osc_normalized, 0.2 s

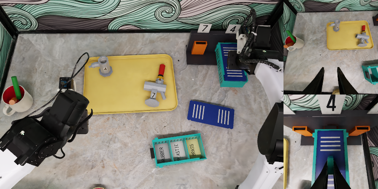R 517 -356 121, 55 -2 -84, -3 -100 0, 12. L 259 191 238, 60 2 -80, 1 -100 -1, 35. Camera 3 2 901, 43 -1 -90, 0 -100 0

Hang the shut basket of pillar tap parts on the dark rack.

[-0.001, 0.002, -0.002, 0.000, 0.000, 0.000, 1.00, 0.000, 0.000, 0.000, 0.000, 0.000, 0.000, 0.24]
